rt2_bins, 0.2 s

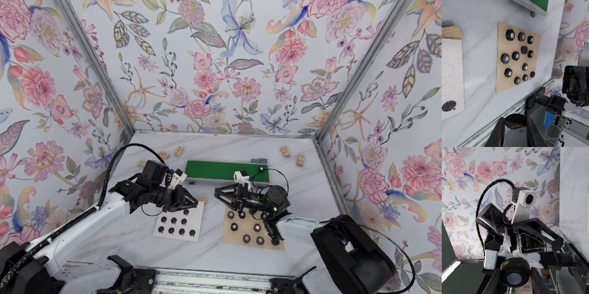R 246 -10 227, 13 99 10, -11 11 -99, 30. L 228 87 171, 10 -76 -64, 6 -64 77, 24. Camera -44 -36 809, 65 4 -76, 6 -100 -1

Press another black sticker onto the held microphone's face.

0 128 128 128 128 129 128 205 130 124 137 112 129 125 201
